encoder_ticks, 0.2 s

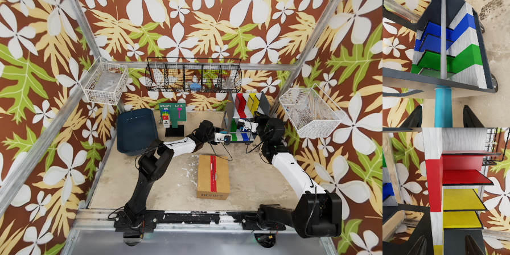R joints 3 72 51 12 2 -89, 430 -287 292, 98 2 -19, 19 0 98, 40. L joints -42 124 87 14 12 63, 437 -137 136, 52 -75 -40, -63 -3 -77, 42. Camera -130 44 880, 63 0 -77, 1 -100 1
2079,2869,2625,2183,2067,1032,40,1572,3460,3042,2207,2187,2761,42

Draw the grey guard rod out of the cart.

2080,2889,2626,2196,2068,1032,39,1571,3460,3040,2209,2183,2757,41
